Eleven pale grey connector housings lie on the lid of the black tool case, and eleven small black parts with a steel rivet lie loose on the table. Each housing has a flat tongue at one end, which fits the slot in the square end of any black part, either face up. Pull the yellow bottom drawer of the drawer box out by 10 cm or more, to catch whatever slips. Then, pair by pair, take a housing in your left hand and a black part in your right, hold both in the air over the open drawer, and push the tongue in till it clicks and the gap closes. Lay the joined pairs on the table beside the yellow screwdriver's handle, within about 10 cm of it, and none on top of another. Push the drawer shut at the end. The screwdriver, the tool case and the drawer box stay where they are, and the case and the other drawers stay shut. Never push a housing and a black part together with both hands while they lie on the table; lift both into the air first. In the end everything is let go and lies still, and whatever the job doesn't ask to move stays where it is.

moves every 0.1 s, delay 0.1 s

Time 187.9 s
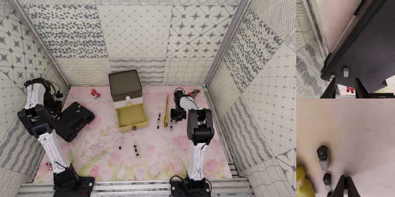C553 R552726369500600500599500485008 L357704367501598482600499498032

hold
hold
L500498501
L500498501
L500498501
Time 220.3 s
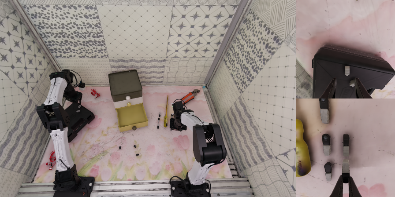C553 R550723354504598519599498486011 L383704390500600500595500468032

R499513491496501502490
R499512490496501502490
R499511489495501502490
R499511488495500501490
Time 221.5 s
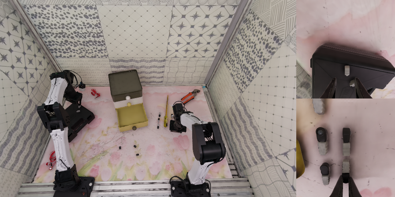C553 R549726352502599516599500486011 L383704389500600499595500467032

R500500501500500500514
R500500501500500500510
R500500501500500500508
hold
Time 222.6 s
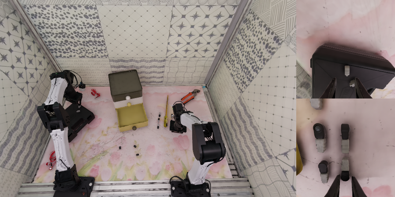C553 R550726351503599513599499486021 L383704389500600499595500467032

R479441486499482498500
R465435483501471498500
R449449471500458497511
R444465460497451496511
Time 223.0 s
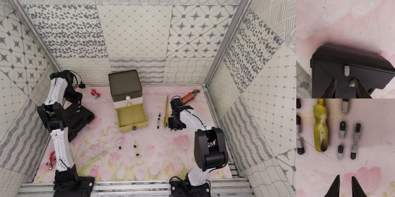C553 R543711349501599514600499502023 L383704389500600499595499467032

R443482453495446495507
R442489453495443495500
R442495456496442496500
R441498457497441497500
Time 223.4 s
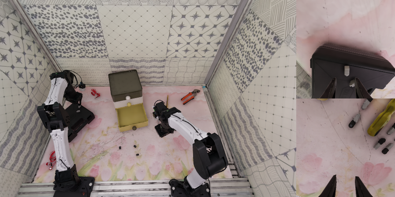C553 R523706336499600508584496554031 L383704389500600499595499467032

R441503459497442497500
R441509460497442497500
R442517463497444497500
R444522464497446498500
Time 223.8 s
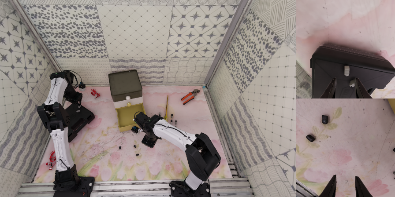C553 R504708322500600504539497592031 L383704389500600499595499467032

R454524472498455499500
R461525480499462501500
R475520490500473502500
R483516496500481502500
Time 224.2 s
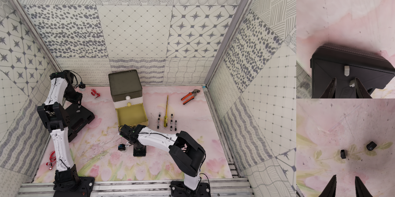C553 R491718312503600500496500600031 L383704389500600499595499467032

R489508498500489503500
R493503497500493502500
R495501496500495502500
R497501495499496501500
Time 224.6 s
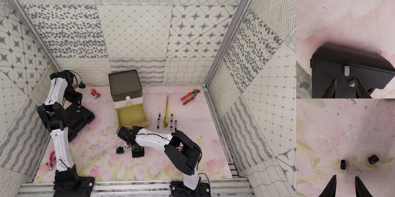C553 R488720313502600501487499599031 L383704389500600499595499467032

R498501495499496501500
R498500494499496500500
R499500495499497500500
R499501495
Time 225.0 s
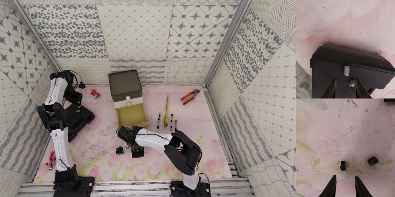C553 R488720312501600501484499599031 L383704389500600499595499467032

R501501497
hold
hold
hold
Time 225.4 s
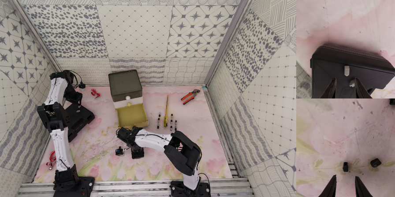C553 R488721311501600500483500599031 L383704389500600499595499467032

hold
R500504501 L501505501
R499507501 L502509501
R499507501 L502509500
R499509501 L502511498
R499510501 L502509499
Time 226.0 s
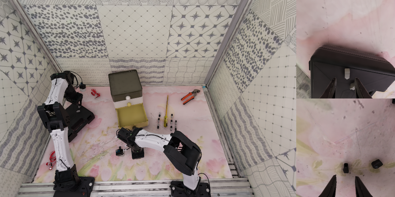C553 R488722311501600500483500599031 L383706389500600498595499468032

R499512501 L502509499
R498510501 L502505499
R498509502 L502505499
R498509502 L502504499
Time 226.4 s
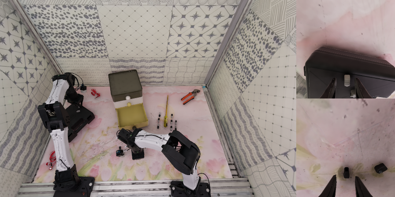C553 R488724311501600500483500599031 L383710389500600497595499468032

R499508501 L502502499
R500506501 L502498499
R500504501 L502498499
R499503501 L502498499
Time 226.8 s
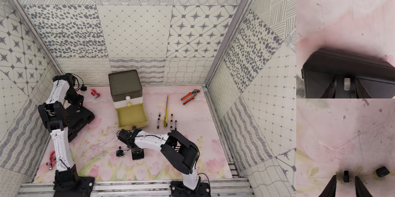C553 R488726311501600500483500599031 L383711389500600497595499468032

R499503501 L502498499
R500503501 L502498499
R500502501 L502498499
L502498499
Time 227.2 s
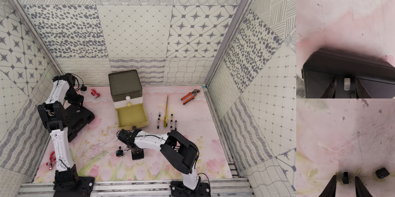C553 R487726312501600500483500599031 L383711389500600498595499468032

L502498499
L502498499
L502498499
L502498499
L501498499
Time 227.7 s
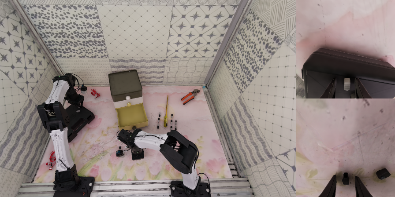C553 R487727311501600500483500599031 L383711389500600498595499468032

hold
hold
hold
L499498500
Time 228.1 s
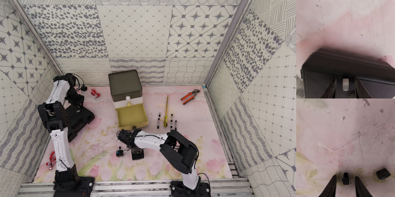C553 R487727311501600500483500598031 L384711389500600498594499467032

L498499500
L498499500
L498499500
R499501500500500501485 L498499500501500500484
R499501500500500501485 L498499500501500500484
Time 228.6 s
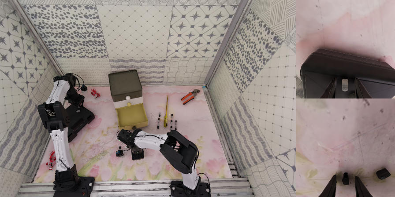C553 R487727311501600500483500598028 L384711389500600498594499467028

R500502500500500501485 L499499500501500500485
R500503499500500500493 L500499501500501500493
R501503499500500500494 L500500501500501500494
R501503498
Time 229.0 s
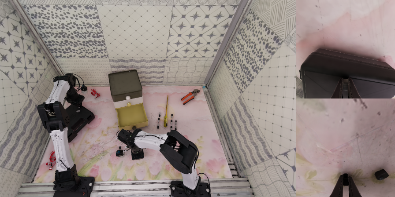C553 R487727312500600500483500598010 L384711389500600499594499467009

R502502499
R502502499
R502502499
R502497498500500499492 L500493501500500500492
R502491498500500499492 L500488500500500500492
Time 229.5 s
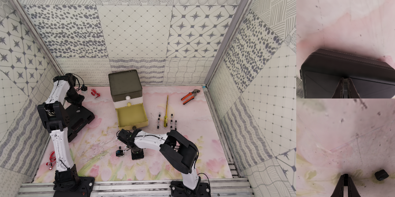C553 R487727312500600500483500598008 L384711389500600499594499467008

R502479501499503503493 L507475495503500498493
R501468504498506507493 L513468488505499496493
R496453509495513519493 L528458490520498491493
R491442515494520531493 L540447499536497486493
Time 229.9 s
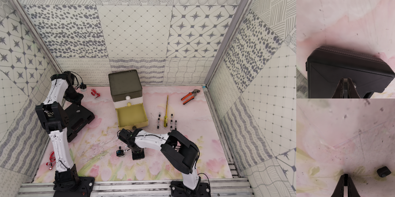C553 R488724312499600498485502599008 L386704388502600502594498467008

R483437527494524544493 L554448498547498480493
R477440533495525552493 L560450504555499475493
R475446541498521556493 L564460499553503471493
R474447546501518557493 L565464497551507470493
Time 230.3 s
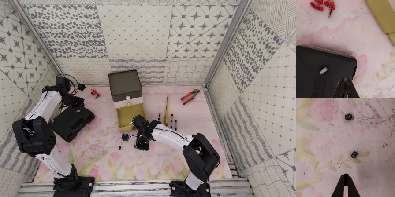C553 R488710321461592498510506599008 L402691376520591537594493467008

R475445549506511556493 L567463497549513469493
R476441552510506556493 L570460495548518470493
R479441551515499553493 L572454496547525470493
R483444549517495550493 L574451495547530472493
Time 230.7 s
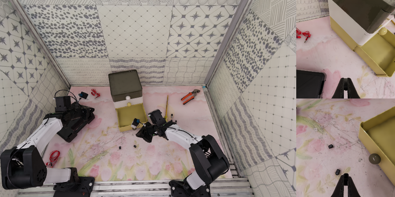C553 R486702335424564509523514596008 L422687367548560564586483452008

R488459546515490543493 L574454497544533474493
R492471542513486538493 L573459495540536475493
R493477543512484531493 L571472498532536479493
R491476547513483527493 L569483499525536482493
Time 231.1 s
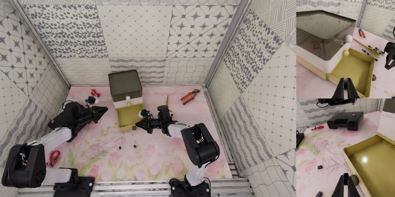C553 R485700350405531509515517597008 L445681366579523557561485422008

R484467544516482522493 L565486498520533485493
R480464537517481519493 L561483501519531487493
R478465521514483514493 L550481501517525490493
R478470510510485510493 L541486499515520492493
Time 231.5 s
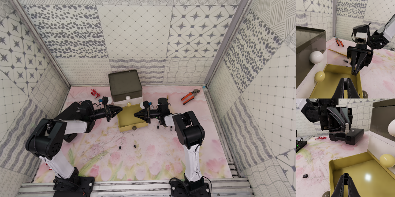C553 R480697366401511498499509600008 L466682367595505529530489405008

R482477499506489506493 L527493497510513495493
R483482496504491503493 L518499498506508497493
R489488496502494502493 L509501499503504498493
R493491498502497501493 L505501500503502498493
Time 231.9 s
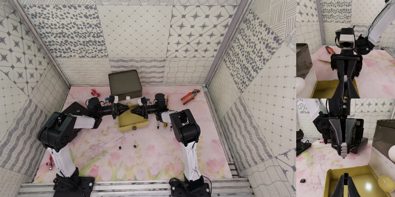C553 R476692367401505488488503599008 L475680367599499515515497401008

R496494499 L502502501
R496495500 L502503501
R496495500 L502503501
R496495500 L502503501
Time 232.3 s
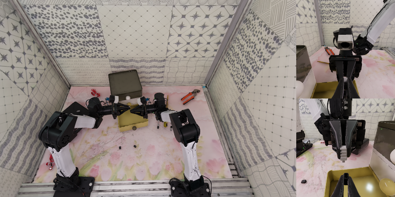C553 R475691367401505487487503599008 L475679366599498514514498401008

R496494500 L501502501
R497495500
R498497500
hold
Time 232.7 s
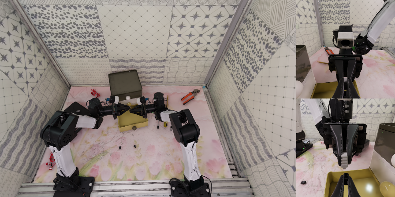C553 R475690367401505486487502599008 L476680367599497514514499401008

hold
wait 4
R501498500 L500502500
R501497499 L499503500
R501495499 L499505500
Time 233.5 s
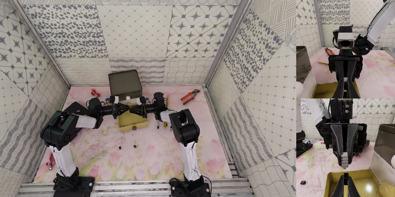C553 R474690367401505486486501599008 L476680367599497514514499401008

R501493499 L500506500
R501492499 L500506500
R501490499 L499505500
R500479499504500502493 L499515498496500501493
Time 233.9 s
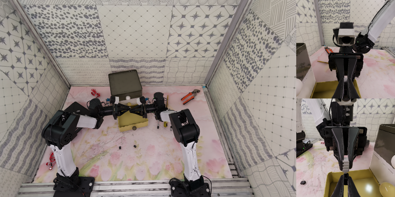C553 R474690367401505486486501599008 L476682367599497514514498401008

R500468498509499504493 L499524496490500503493
R500454497515498506492 L499536493484501505493
R499441496520497508493 L498549490477501507493
R499429493525495510492 L497561485471502509493
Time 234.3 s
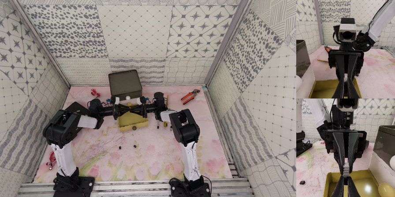C553 R475690367401504486486500599008 L476684367599498514514497401008

R499417490531494512492 L496572480465502511493
R500403487537493514493 L495586474458502513493
R501388483544492516493 L493600468450503515493
R501389483544492516492 L493600468450503515493
R501390483543492516493 L493598469451502515493
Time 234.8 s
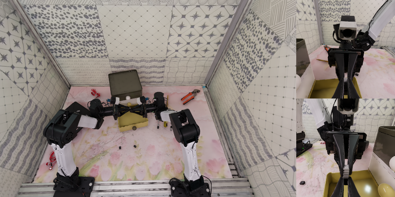C553 R475689367401504486486500599008 L476684367599498513513496401008

R500417489532494512492 L496570479465501511493
R499443495520497508492 L498543489479500507493
R500470496509499503493 L499517494491500503493
R500496498497501499492 L499491498504499499493
R500495498 L499492498503499499493
R500493498 L499493498503499499493
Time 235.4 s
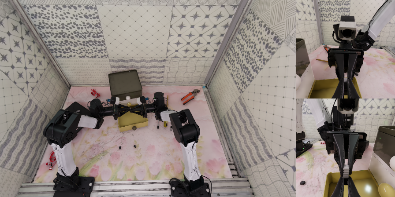C553 R475690367401504486486500599008 L476684367599498513513496401008

R500493498 L499494498
R500493498 L499494498503499499493
R500493498 L499494498
R500494498 L499494498
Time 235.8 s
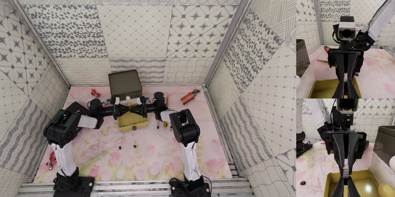C553 R475689367401504487487501599008 L476684367599498513513497401008

R500496498 L499496498
R500497498 L499498497
R500498499 L499498498
hold
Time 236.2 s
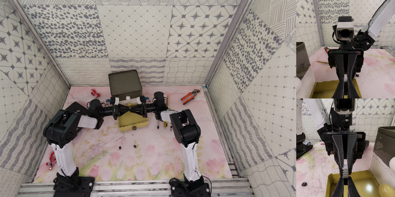C553 R475688367401505487487503599008 L476683367599497513513499401008

hold
hold
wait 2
L500501500499500500525
L500501500499500500525
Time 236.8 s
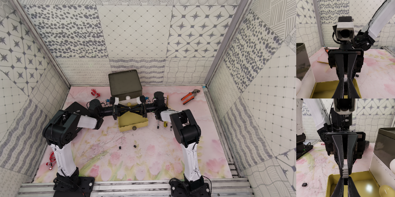C553 R474688367401505487487502599008 L476682366599497513513500401010

L500501500499500500519
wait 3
R503501501 L495498500500499500500
R506501501500501500492 L490496499500497500500
R514502503497505498492 L475492499499491502500
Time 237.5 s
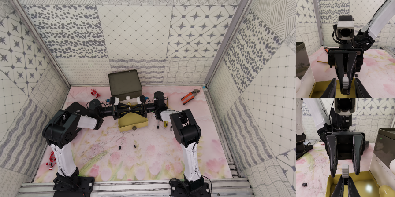C553 R474688367401505487487502599008 L475682366599497513513498401032

R522503503493509497492 L462489499499486503500
R532507507481520491492 L444500503493475509500
R538511512470529486492 L434514506487466515500
R541519511457536480492 L429533502481462525500
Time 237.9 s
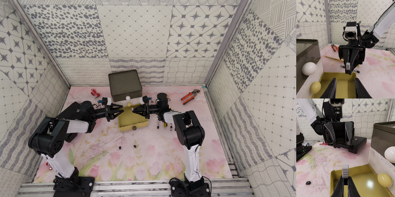C553 R480688366400508496497512599008 L463679364596501530530495405032

R543526508449540475493 L426547498476462533500
R545533503446540473493 L426549497476467539500
R547537498445540471493 L425550494475471543500
R548543494447539470493 L425544496474479546500
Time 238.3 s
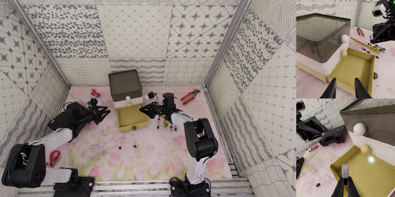C553 R491688368408532523536545582008 L441683364573531561565495424032

R547542493449537468493 L425534497474486548500
R545539494454535467493 L425527498470494549500
R543536492457532465493 L426529496465500549500
R538539492461529465493 L428532497460508547500
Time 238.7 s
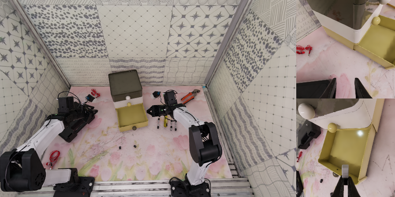C553 R503695370432566530572557539008 L420687368539569561577512437032

R532547491462526464493 L429531495456514545500
R527554490466522465493 L433528502457521540500
R524553490470519466493 L437526508459525536500
R522551489475515469493 L449529507463526528500
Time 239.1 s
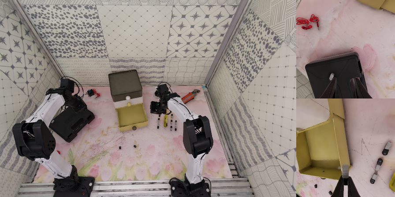C553 R509703372461590520592539505008 L400693377507595530563519425032

R520548489479513472493 L459532503466526523500
R519545488482510475493 L474529491471521516500
R517542488484507477493 L483524486476517511500
R515537489488505481492 L491515483482512506500
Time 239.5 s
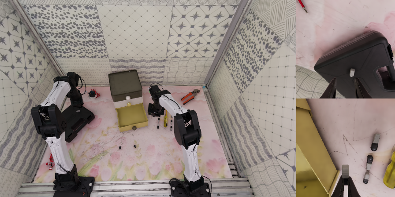C553 R511714372485598508598516489008 L388701383487599505542509410032

R513534489490503485493 L494509487488507503500
R512529489492502489493 L497507491492504501500
R510526492494501492493 L498507494493503500500
R509523492495501494493 L499507495494502500500
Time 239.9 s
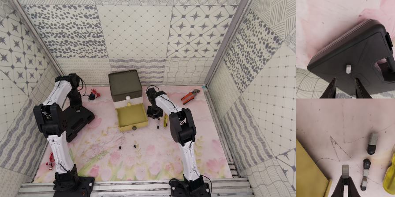C553 R513721372495600503599506485008 L386702380483599498536504407032

R508522491494500494493 L499508496495502500500
R507521490494500495492 L500508496495501500500
R507519491494500495492 L500506496496501499500
R507518491494500495493 L500503498
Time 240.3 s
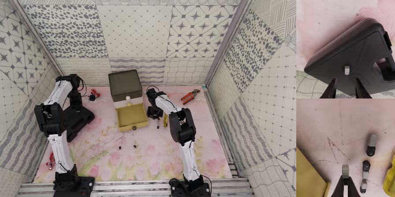C553 R513722372495600504599505485008 L386704380484598494535500406032

R507518490494500495493
R507519490494500495493
R507516490494500495492
R505511492496499496493
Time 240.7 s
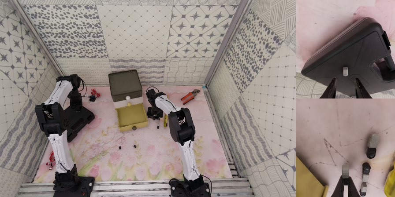C553 R514724371497600502599503484008 L386704379484598492534498406032

R503504495498499498493
R501499497
R501499498
R501499498
